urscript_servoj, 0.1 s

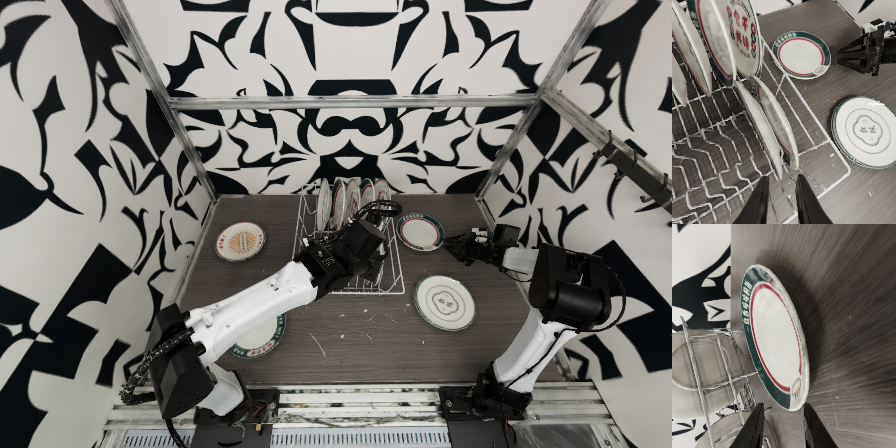R joints -19 116 62 2 -48 48, 460 -338 54, 64 55 -53, -42 -33 -85, 25. L joints -51 92 81 -32 -11 -19, 301 -30 229, 57 -44 -69, -51 -85 11, 18. Camera -53 68 803, 63 -1 -78, -1 -100 1
servoj([-0.3355, 2.0165, 1.0748, 0.0358, -0.8389, 0.8457]) # right
rq_move(184) # right
servoj([-0.8827, 1.5975, 1.4085, -0.5599, -0.1922, -0.3241]) # left
rq_move(204) # left

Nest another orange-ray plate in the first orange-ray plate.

servoj([-0.3404, 2.0023, 1.0778, 0.0117, -0.8245, 0.8388]) # right
rq_move(180) # right
servoj([-0.8439, 1.5655, 1.3614, -0.5996, -0.0994, -0.5398]) # left
rq_move(205) # left
